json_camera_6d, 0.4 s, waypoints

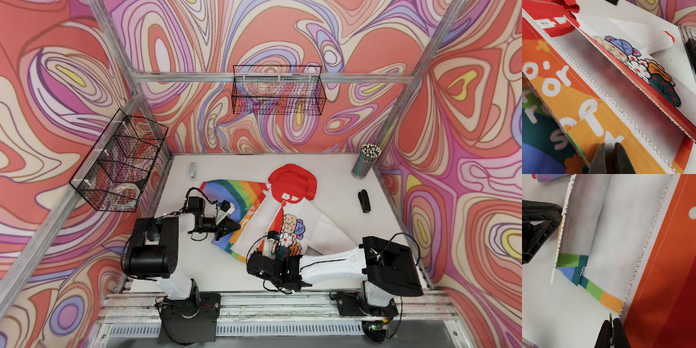R -29 307 794, -48 2 88, 79 45 42, 2. L -94 211 862, 91 14 39, 27 50 -82, 7. Camera 878, 0 -64 -77
{"right": {"position": [-0.029, 0.307, 0.794], "rotation": [0.388, -0.893, 0.227, 0.789, 0.450, 0.418], "gripper": 0.002}, "left": {"position": [-0.094, 0.211, 0.862], "rotation": [0.309, -0.853, -0.421, 0.271, 0.504, -0.820], "gripper": 0.007}}

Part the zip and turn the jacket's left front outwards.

{"right": {"position": [0.010, 0.304, 0.771], "rotation": [0.422, -0.888, 0.184, 0.740, 0.455, 0.496], "gripper": 0.000}, "left": {"position": [-0.109, 0.219, 0.866], "rotation": [0.296, -0.890, -0.348, 0.272, 0.428, -0.862], "gripper": 0.002}}
